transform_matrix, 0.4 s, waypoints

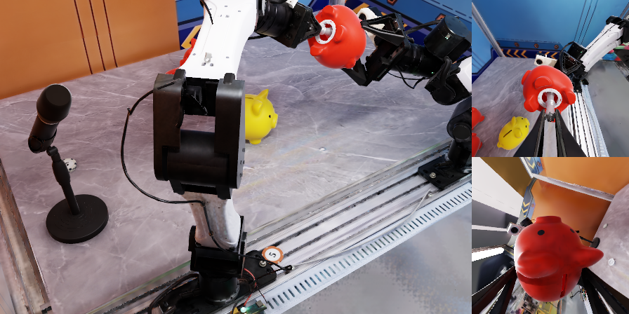R 176 -93 270, 31 89 34, 40 20 -89, 94. L 183 5 326, 6 -89 -45, -100 -7 2, 16. Camera -416 520 712, 64 -39 -66, -52 -86 0
right matrix: 0.862 0.402 0.308 0.176 -0.410 0.198 0.891 -0.093 0.297 -0.894 0.335 0.270; gripper: 0.094
left matrix: 0.053 -0.997 0.057 0.183 -0.452 -0.075 -0.889 0.005 0.891 0.022 -0.454 0.326; gripper: 0.016

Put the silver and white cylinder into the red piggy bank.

right matrix: 0.863 0.402 0.307 0.175 -0.409 0.198 0.891 -0.093 0.297 -0.894 0.335 0.270; gripper: 0.053
left matrix: 0.052 -0.997 0.061 0.187 -0.443 -0.077 -0.893 -0.009 0.895 0.019 -0.446 0.322; gripper: 0.009
